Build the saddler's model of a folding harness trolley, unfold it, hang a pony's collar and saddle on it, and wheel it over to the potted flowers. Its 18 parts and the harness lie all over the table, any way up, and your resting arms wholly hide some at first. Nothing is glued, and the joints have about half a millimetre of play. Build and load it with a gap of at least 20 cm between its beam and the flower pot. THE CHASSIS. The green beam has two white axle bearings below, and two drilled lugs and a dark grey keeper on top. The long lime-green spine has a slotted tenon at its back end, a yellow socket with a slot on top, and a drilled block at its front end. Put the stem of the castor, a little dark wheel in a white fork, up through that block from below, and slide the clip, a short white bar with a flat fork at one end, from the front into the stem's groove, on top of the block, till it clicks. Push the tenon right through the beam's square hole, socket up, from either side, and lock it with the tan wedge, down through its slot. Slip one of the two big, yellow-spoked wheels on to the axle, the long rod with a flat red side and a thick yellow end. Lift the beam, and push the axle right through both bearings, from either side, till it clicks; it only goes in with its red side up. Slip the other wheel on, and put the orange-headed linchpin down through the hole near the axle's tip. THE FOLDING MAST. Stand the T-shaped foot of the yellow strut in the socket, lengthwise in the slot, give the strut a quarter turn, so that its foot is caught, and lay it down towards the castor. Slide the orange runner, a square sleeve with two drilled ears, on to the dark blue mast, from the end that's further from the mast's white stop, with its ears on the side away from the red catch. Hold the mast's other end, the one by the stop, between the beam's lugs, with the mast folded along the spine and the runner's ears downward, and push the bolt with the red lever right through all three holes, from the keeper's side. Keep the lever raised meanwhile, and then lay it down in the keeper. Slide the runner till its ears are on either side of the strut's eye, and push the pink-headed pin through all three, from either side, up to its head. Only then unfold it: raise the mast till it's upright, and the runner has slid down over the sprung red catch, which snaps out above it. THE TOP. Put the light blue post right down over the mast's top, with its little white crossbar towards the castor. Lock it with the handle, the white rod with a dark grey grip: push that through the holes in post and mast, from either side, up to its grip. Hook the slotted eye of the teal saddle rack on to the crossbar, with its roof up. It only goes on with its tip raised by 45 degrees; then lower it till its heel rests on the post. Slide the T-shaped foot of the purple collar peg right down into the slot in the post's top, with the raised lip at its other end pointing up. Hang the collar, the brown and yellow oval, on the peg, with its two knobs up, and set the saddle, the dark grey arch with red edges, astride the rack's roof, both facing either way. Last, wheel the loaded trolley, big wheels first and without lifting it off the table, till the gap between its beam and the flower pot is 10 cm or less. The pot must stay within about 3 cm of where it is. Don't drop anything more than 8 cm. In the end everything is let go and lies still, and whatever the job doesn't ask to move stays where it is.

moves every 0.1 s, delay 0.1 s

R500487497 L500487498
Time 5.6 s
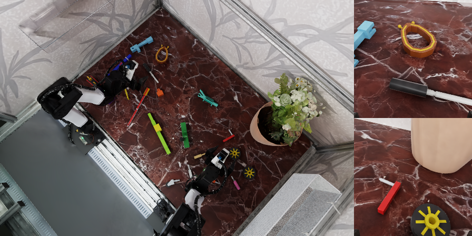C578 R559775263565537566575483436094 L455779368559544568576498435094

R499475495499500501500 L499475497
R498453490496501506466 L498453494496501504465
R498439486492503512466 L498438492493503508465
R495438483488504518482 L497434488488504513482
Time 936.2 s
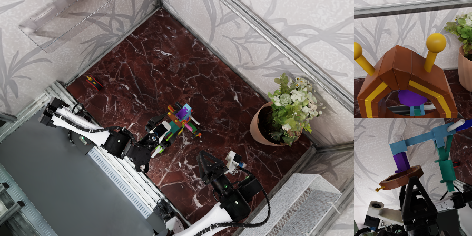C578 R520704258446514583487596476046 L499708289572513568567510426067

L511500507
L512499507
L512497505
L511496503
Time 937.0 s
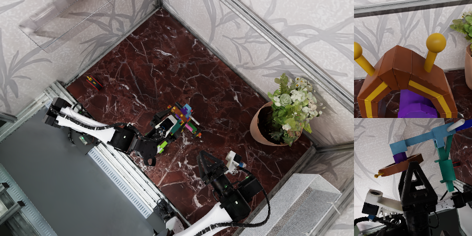C578 R520704258446514583487596476046 L503710294571514569568512428067

L508495500
L506494498
L505494497
L505495497
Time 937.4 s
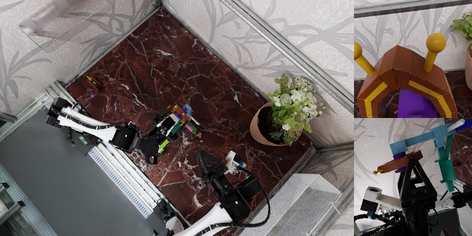C578 R520704258446514583487596476046 L504710295571514569568512428067

L505495498
L504496498
L502498499
hold
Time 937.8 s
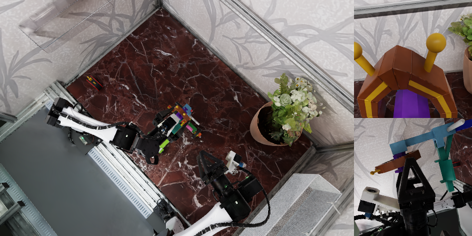C578 R520704258446514583487596476046 L506709295571514569568510427067

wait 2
L500505500
L500509501
L500509501
L500514501501499502490
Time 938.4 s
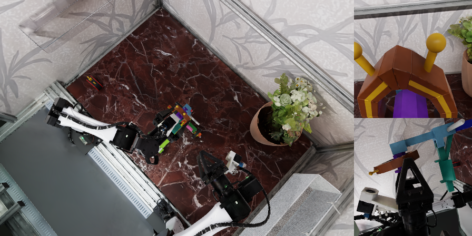C578 R520704258446514583487596476046 L506708295572513569568509427067

L500517501501499503490
L500518501502499503490
L499519502502499503490
L499518502501499502490
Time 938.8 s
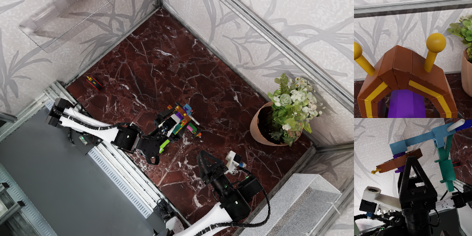C578 R520704258446514583487596476046 L506710294572513569568509427067

L499516502
L498515502
L498513502
L498511502
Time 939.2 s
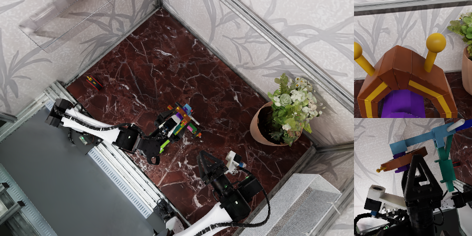C578 R520704258446514583487596476046 L507712294572513569568509427067

L498510502
L498510502
L498510502501499502490
L498508502
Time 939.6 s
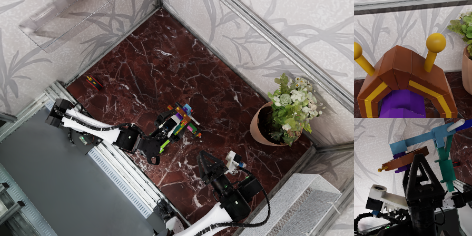C578 R520704258446514583487596476046 L507713295572513569568509427067

L498505502
L499502501
hold
hold
